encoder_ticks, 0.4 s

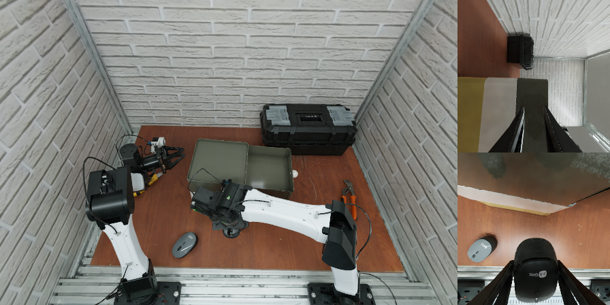R joints 69 114 103 -74 18 62, 195 48 152, 31 -4 -95, 8 -99 7, 59. L joints 14 116 57 57 78 -89, 447 243 185, 42 -91 -1, 3 1 100, 30. Camera -122 59 880, 64 0 -77, 1 -100 1
2835,3345,3224,1202,2256,2757,59,2203,3369,2697,2697,2940,1030,30

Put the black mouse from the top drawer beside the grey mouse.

2899,3507,3232,1365,2259,2769,40,2203,3369,2697,2697,2940,1030,30
